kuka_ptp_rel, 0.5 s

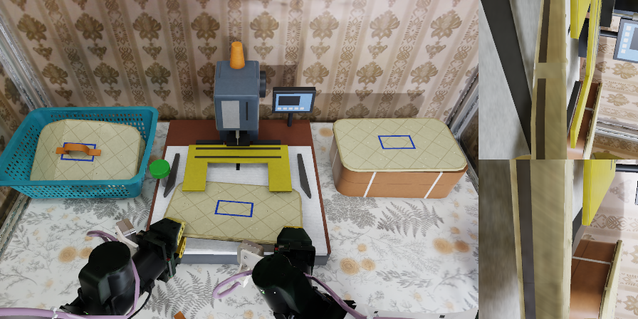R joints 51 97 38 29 52 -66, 335 -84 111, 94 -7 -32, 32 0 95, 16. L joints -29 90 18 58 1 -95, 346 130 113, 86 -44 -25, 27 -1 96, 16. Camera 8 -4 704, 66 3 -75, 2 -100 -2

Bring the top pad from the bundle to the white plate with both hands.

R: PTP_REL {A1 -5.91, A2 0.10, A3 12.42, A4 -23.58, A5 -10.87, A6 4.60}
R: GRIP(27.7)
L: PTP_REL {A1 -1.25, A2 -2.10, A3 17.30, A4 -35.19, A5 -7.36, A6 1.80}
L: GRIP(28.1)
